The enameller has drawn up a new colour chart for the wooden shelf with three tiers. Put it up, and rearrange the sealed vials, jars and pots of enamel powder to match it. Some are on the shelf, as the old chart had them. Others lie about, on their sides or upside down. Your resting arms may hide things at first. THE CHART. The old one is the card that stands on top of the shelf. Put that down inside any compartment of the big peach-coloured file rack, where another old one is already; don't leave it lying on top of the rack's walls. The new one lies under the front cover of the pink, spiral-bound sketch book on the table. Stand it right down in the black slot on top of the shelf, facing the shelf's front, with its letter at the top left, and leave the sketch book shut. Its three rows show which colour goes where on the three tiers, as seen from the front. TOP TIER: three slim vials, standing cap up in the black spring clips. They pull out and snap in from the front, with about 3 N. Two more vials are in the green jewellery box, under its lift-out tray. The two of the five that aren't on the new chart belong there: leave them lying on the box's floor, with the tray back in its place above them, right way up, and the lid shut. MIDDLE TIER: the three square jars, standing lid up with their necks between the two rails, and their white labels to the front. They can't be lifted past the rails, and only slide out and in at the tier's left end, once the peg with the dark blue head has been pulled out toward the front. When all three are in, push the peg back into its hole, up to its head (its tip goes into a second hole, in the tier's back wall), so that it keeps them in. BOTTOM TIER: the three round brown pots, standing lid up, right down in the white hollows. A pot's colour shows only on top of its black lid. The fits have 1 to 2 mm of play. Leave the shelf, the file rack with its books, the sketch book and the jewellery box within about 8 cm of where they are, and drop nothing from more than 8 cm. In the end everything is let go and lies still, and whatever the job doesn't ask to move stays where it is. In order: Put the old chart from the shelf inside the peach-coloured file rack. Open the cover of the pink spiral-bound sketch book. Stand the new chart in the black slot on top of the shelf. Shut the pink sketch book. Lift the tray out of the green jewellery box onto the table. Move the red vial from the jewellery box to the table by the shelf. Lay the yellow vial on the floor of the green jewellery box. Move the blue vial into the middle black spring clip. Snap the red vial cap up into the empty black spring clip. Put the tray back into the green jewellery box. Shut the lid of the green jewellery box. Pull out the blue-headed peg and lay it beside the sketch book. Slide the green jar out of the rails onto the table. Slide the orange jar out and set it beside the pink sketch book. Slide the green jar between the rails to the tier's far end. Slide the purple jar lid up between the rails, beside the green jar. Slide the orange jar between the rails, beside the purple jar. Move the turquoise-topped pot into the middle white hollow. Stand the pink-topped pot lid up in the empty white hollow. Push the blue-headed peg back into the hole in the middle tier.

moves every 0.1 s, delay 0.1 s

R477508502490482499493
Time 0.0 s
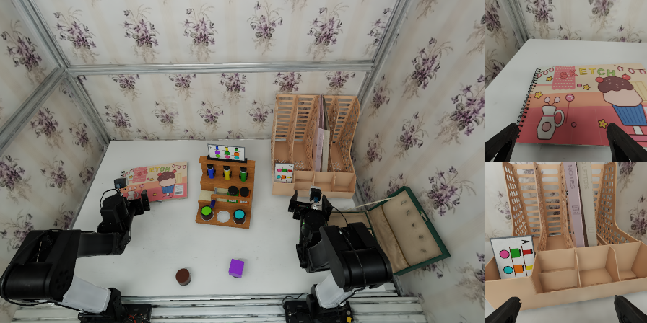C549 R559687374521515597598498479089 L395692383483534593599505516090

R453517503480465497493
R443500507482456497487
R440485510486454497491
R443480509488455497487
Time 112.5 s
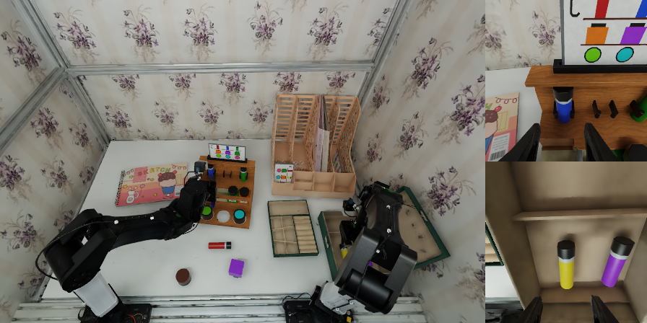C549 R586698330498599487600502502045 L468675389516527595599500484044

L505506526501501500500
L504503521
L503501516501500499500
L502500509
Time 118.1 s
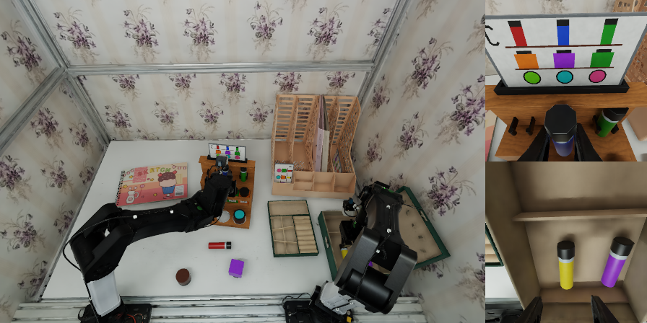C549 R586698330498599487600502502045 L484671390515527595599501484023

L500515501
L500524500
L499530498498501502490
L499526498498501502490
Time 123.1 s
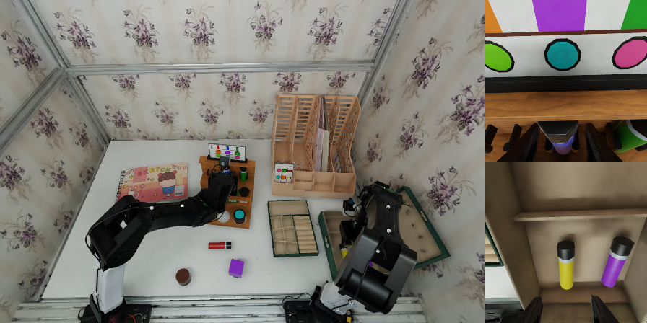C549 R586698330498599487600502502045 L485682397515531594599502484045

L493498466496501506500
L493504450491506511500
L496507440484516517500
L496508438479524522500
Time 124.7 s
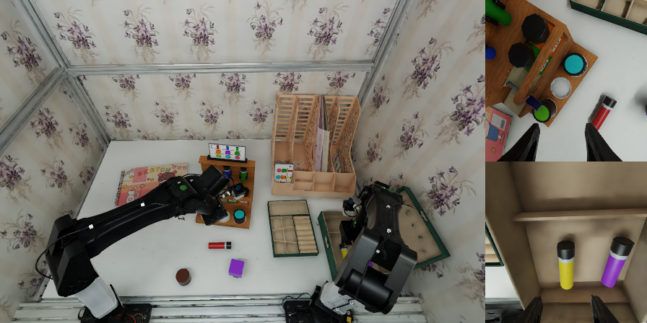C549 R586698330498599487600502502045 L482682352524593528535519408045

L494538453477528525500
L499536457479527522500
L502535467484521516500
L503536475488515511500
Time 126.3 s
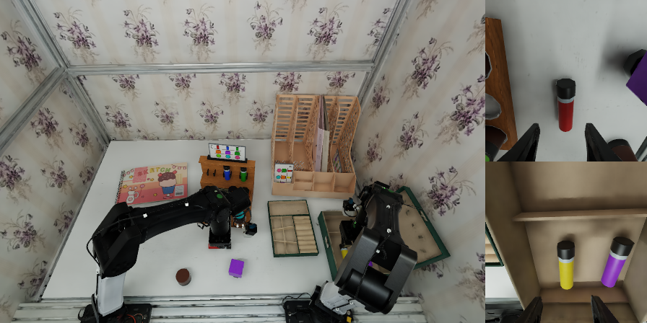C549 R586698330498599487600502502045 L483705337501600499500499400045

L498499499
hold
hold
hold
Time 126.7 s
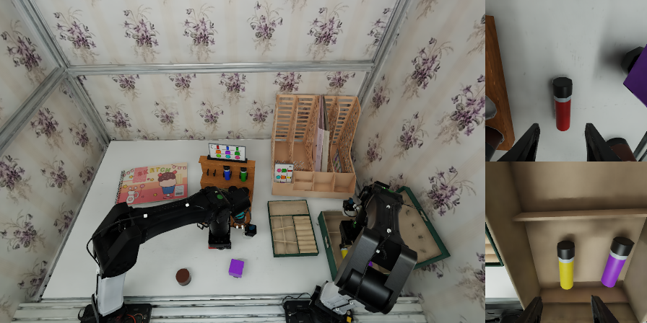C549 R586698330498599487600502502045 L483705337500600498500498400045

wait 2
L505509504501501498500
L510519507502502497500
L509527506502502497500
L507531505501501498500
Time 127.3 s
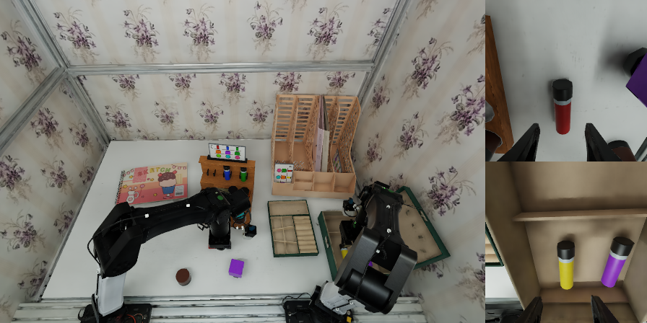C549 R586698330498599487600502502045 L483707337500600498500498400045

L503525502501501499500
L503519502501501499500
L504511502
L505506503
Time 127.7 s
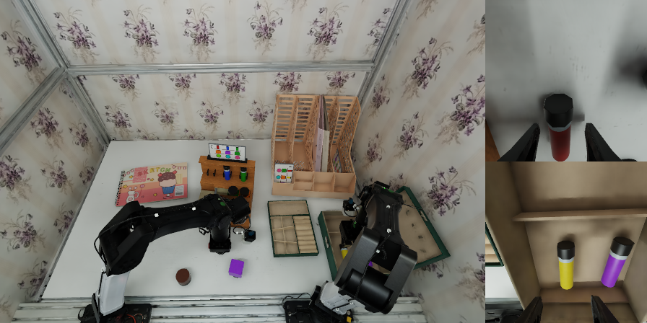C549 R586698330498599487600502502045 L482715337498600497500497400045

L505503503
L504503503
L503503502
L503502502
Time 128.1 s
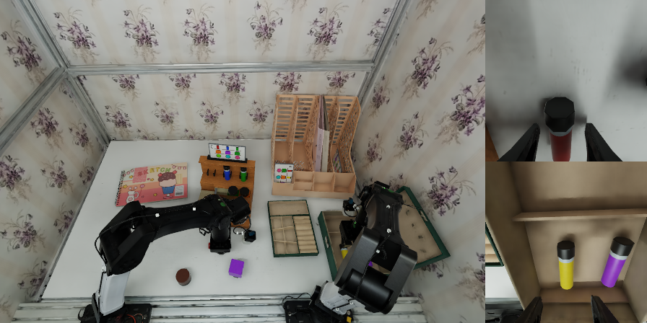C549 R586698330498599487600502502045 L483715337499600497500497400045

L503502502
L502501501
L501501501500501500460
L501500500500501500460
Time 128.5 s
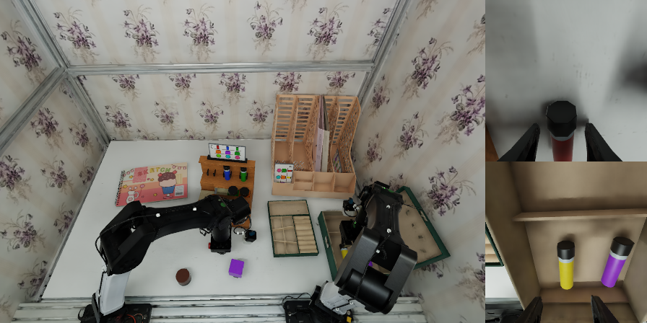C549 R586698330498599487600502502045 L483716337500600498500498400035

L500500500500501500476
L500500500500500500480
L500500500500500500480
L500500500500500500480
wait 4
L495492496498500503490
L489485493497499505490
L496468502501496500490
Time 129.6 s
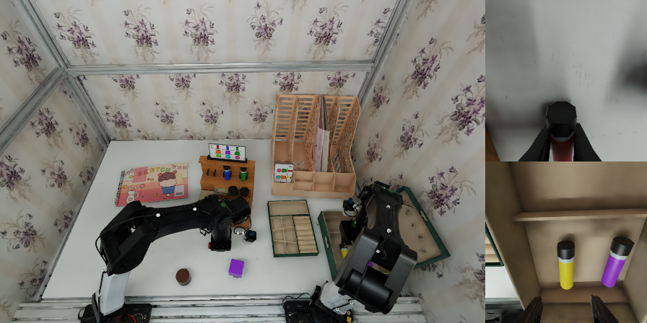C549 R586698330498599487600502502045 L483716337499600497499497400021

L506453514507493494490
L510436530517486483490
L509423540525480473490
L500417545528475469490
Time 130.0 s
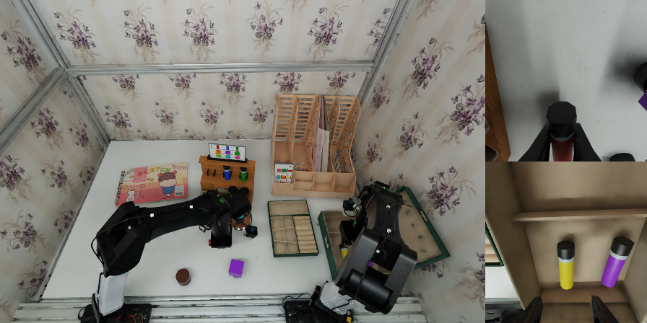C549 R586698330498599487600502502045 L485704340508600505506504400021

L494421548529472468490
L493426549529471468490
L495428549529471467490
L495428550530471465490
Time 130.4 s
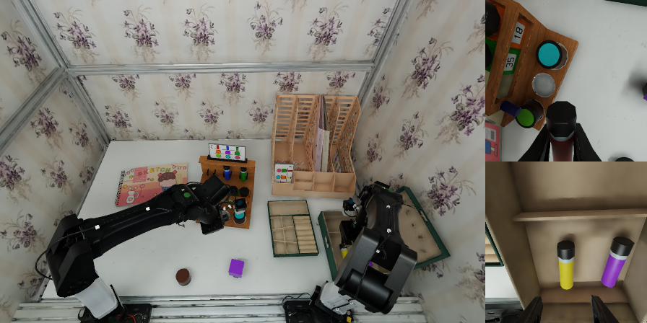C549 R586698330498599487600502502045 L481684351530590533533522408021

L495426552532471463490
L492430551533471462490
L491432550534471460490
L488438548535471459490
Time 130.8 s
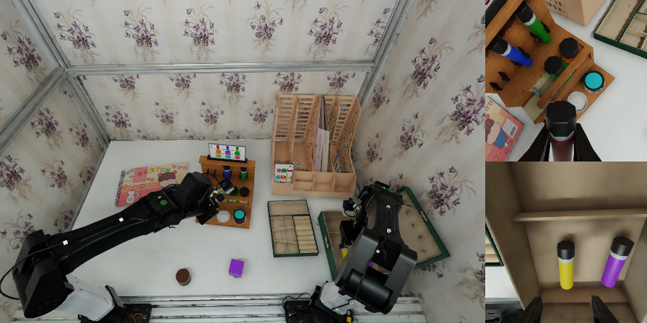C549 R586698330498599487600502502045 L479673361541571557557529423021

L485440546536470458490
L482445543536471458490
L479447540536471458490
L477452538535472458490
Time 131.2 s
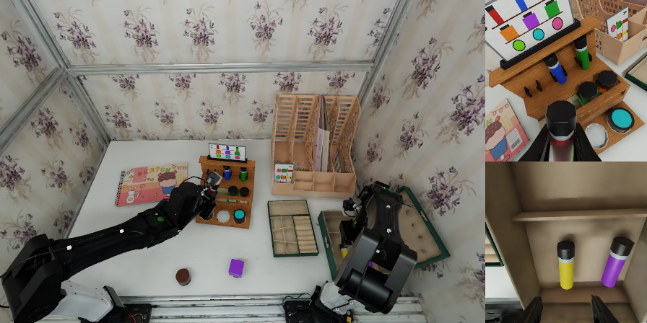C549 R586698330498599487600502502045 L474669371540538584583524450021

L476459535533472459490
L478475532528475465490
L481485529524478469490
L486489534519484476490
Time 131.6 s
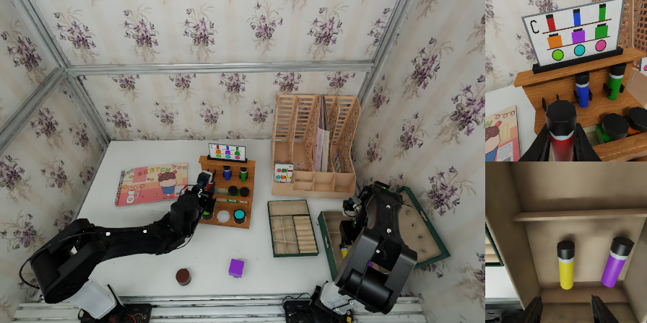C549 R586698330498599487600502502045 L471674380527514595595512472021

L490492538515489482490
L490490535511491486490
L493486529510493488490
L495480517509495490490
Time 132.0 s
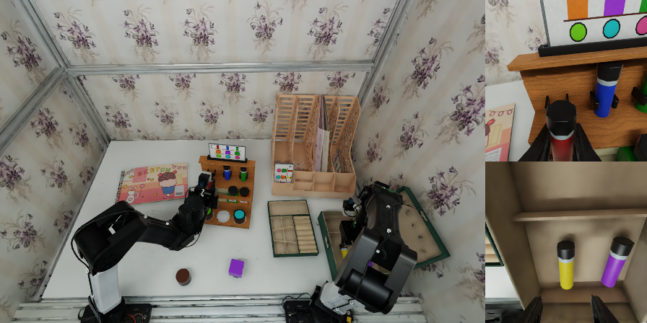C549 R586698330498599487600502502045 L469682388520509598598508480021

L495478513508496491490
L495478512507497492490
L495479512507497492490
L495479512506497492490
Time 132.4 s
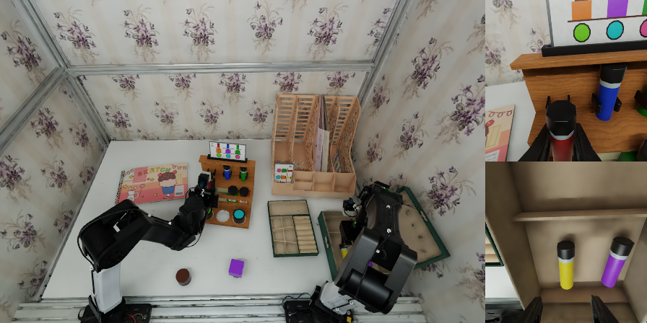C549 R586698330498599487600502502045 L469682389519507598598507481021

L495478512506497492490
L495479512506497493490
L495479512506497493490
L495479511506497493490
L496479511506497493490
L496479511506497493490
L495479511506497493490
L496479511506498493490
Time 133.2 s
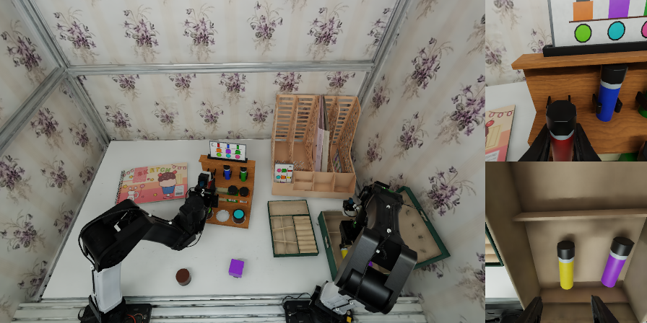C549 R586698330498599487600502502045 L469682389518507598598506482021

L496479510506498493490
L496479510506498493490
L496479510506498493490
L496479510506498493490
L496479510506498493490
L500500500500500500490
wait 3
L497495498503500495490
L495491494506500491490
L494492493505501492490
L493492492503501494490
L496485494502501496490
L497477496502501497490
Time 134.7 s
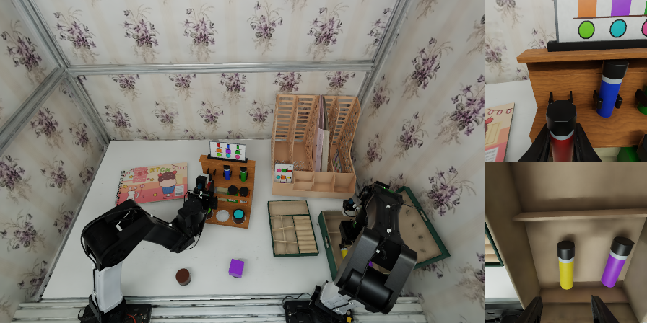C549 R586698330498599487600502502045 L468683388519505598598504481021

L498471502503500496490
L499467507505500495490
L499472512506500494490
L500476514506500494490
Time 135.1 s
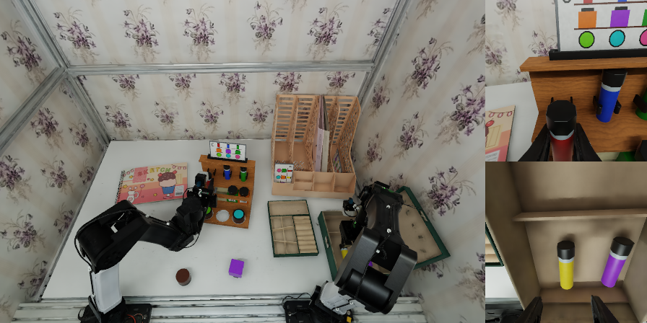C549 R586698330498599487600502502045 L468680389519505598598503481021

L500485513505500495490
L501490515504499495490
L501490515504500495490
L500490512504500496490
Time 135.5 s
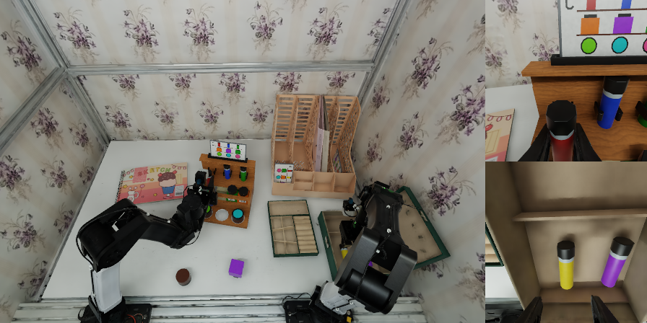C549 R586698330498599487600502502045 L468680391518503598598502482021

L500489508503501496490
L500489508503501496490
L500490508503501497490
L500489508503501497490
L500489508503501497490
L500490508503501496490
L500490508503501497490
L500489508503501497490
L500490508503501497490
L500490508503501496490
L500490508503501497490
L498494504501500498490
L497498500500499500490
L497500497498499501490
L497502494497499502490
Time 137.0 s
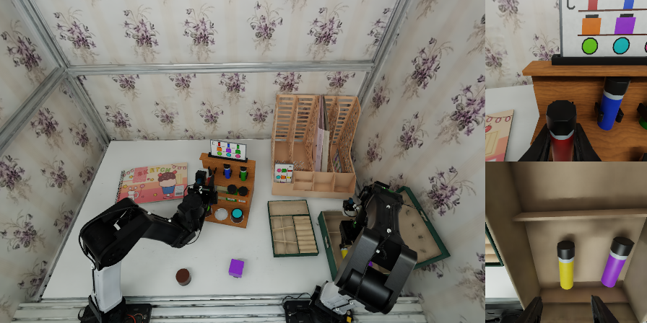C549 R586698330498599487600502502045 L468680391518503598598502482021

L497495494497499502490
L497485494
L499470495502501498490
L501457495505502495490
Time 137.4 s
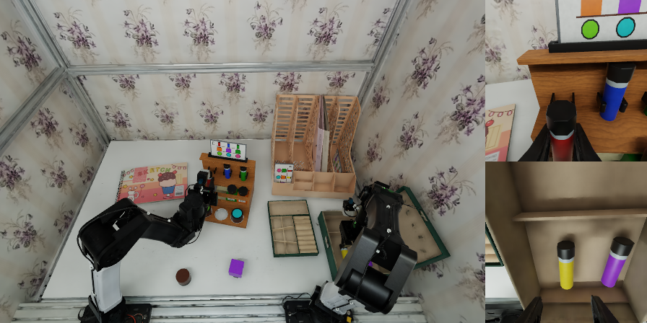C549 R586698330498599487600502502045 L468682391518509598598506482021

L502457499508504492490
L504462503509505491490
L503475506509505492490
L500481509509504492490
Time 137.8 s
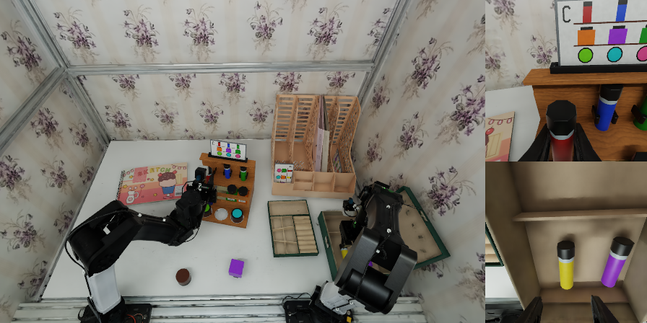C549 R586698330498599487600502502045 L468676391521506598598503479021

L500489509508503493490
L500496510506502495490
L501499508504502496490
L502499508504501497490
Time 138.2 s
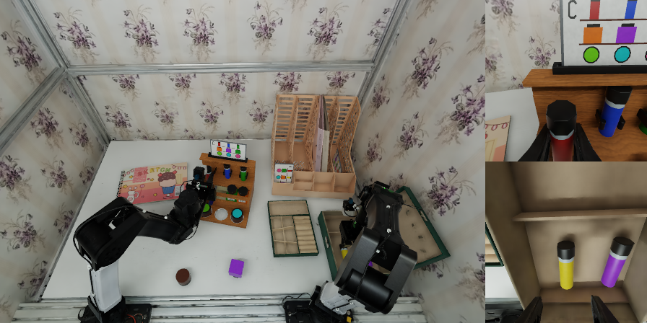C549 R586698330498599487600502502045 L468678394523503597597501477021

L501498505503500497490
L501497503
L500498501
L499498501
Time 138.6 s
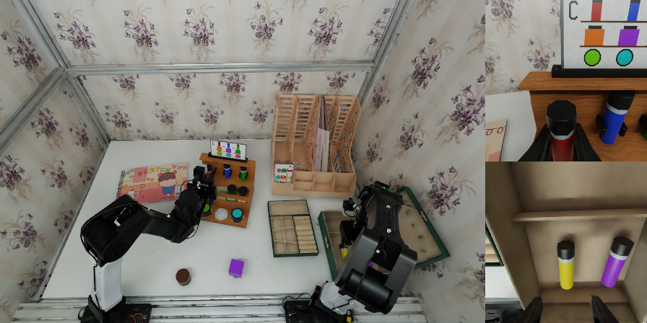C549 R586698330498599487600502502045 L468678395523500597597500477021

L499498501
L499498500
L499498500
L499498500
L499498500
L499498500
hold
L500498500
hold
L501500504499500501490
L502503509498501502490
L503502513
L505502514499501501490
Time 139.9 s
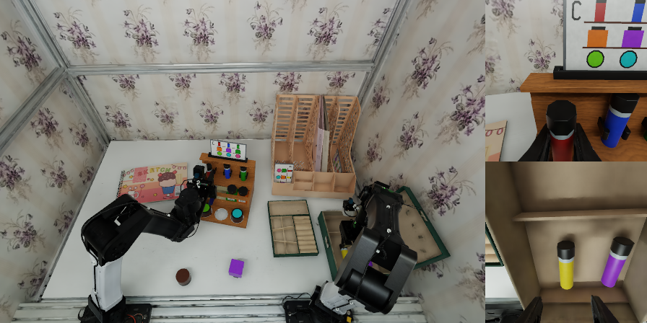C549 R586698330498599487600502502045 L468678397523500597597499477021

L505502512
L502501513
L501502512500499501490
L502502510
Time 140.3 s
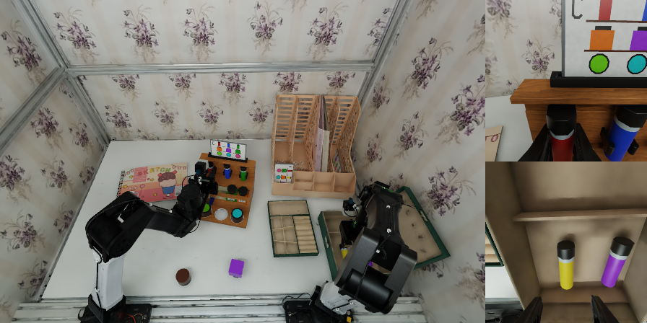C549 R586698330498599487600502502045 L469678400524499597597499476021

L502502505
L500502503
L500502502
L500503502
L500502502
L500502502
L500502502
L500502502
L500502502
L500502502
L500502502
L500502502
L500502502
R488489503502521495488 L500502502500500501525
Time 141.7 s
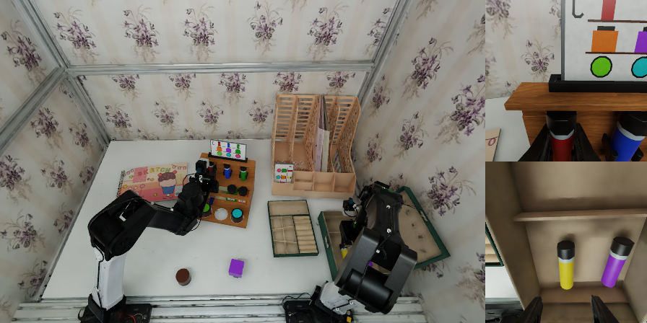C549 R586698330498599487600502502045 L470678402524499597597499476021

R477477506504541491488 L500502502500500501525
R467471513508548488486 L499501502500499500522
R466470517511549487492 L499499499
R468478522513548487495 L498497492
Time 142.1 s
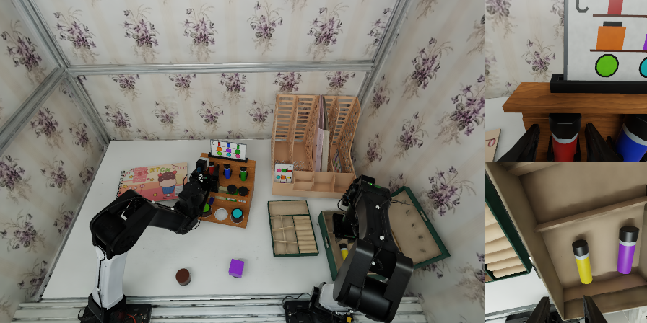C549 R576692334504600493596495471026 L469679403523499597597499477045

R470486524513547488500 L497496485501499499500
R470491522513547488500 L495496477
R471492522514546488500 L492494469
R470493521513546487500 L494487465503500498500
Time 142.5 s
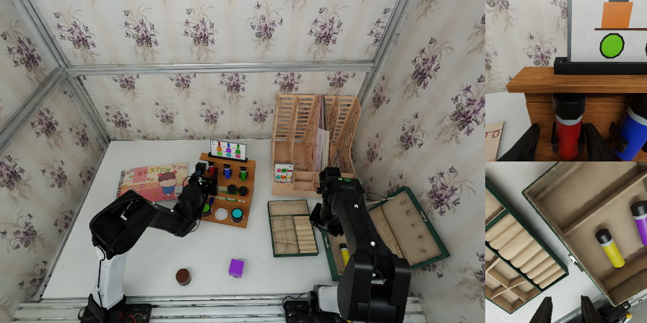C549 R564690339511599498581490442026 L468682401522502597597500478046

R470495519512546486500 L497485464503501498500
R469496521513547486500 L498486473503501498500
R468497521515547486500 L499485483504500497500
R465503525515544487500 L498484491504499497500
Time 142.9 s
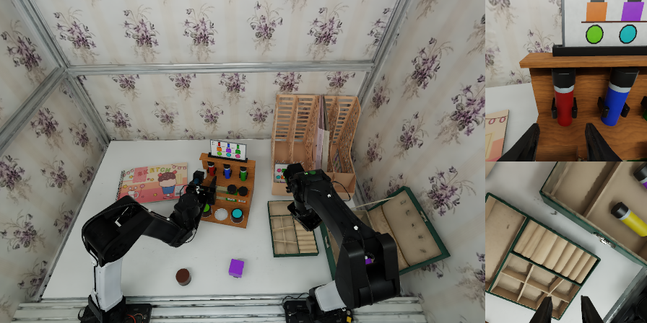C549 R551690345522598501554489416026 L467683393524504597597501476046

R462510528515541487500 L498484492504499497500
R468519528513531490500 L499485492504500497500
R476525527512523492500 L499485492504500497500
R497525514507514493500 L499486494504500497500
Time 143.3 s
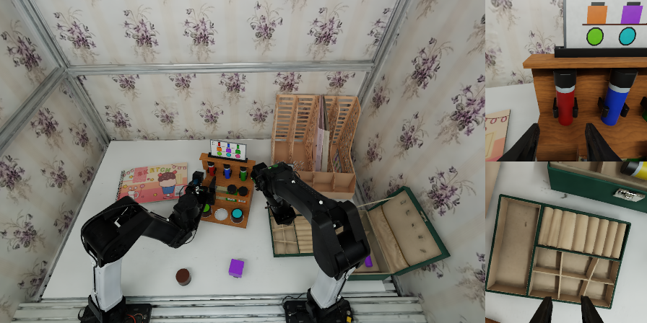C549 R537695352531595500523493403026 L467682392523503597597501477046

R510523506503508493500 L500489496503500498500
R514515503501504494500 L500495498
R512509501500502495500
R509504505501501495500 L500502500
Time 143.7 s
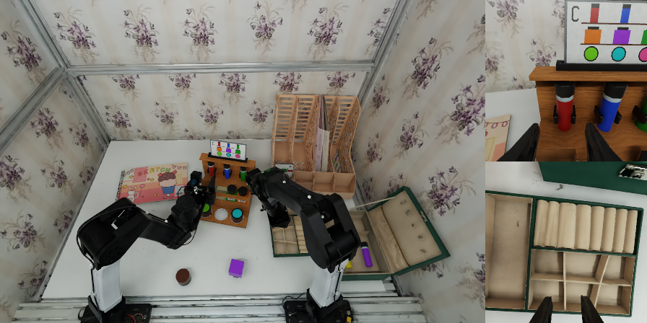C549 R536701352533594499515494401026 L467678391523499597597499477046

R508503504501501495500 L500502500
R509503503501501495500 L500502500
R509503503501501495500 L500502500
R508502502500501496500 L500502500
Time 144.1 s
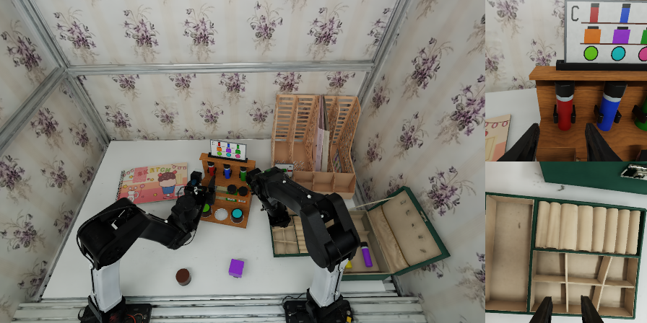C549 R537702353534594500515495401026 L467678390523499597597499477046

R506501501500500497500
R503500500
hold
hold
